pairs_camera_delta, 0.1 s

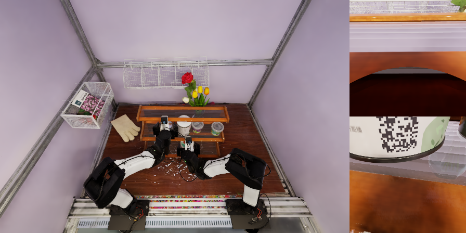R 74 174 909, -14 -52 84, 99 -13 8, 92. L -50 44 846, 2 -65 76, 100 1 -2, 90. Camera 891, -1 -64 -77

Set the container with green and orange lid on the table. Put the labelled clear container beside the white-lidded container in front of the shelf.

R: position x=-2 y=-1 z=+0 rotation rx=+0.0 ry=-0.4 rz=-0.3 grip=-19 | L: position x=+1 y=-1 z=-1 rotation rx=+0.1 ry=-0.1 rz=+0.1 grip=-26
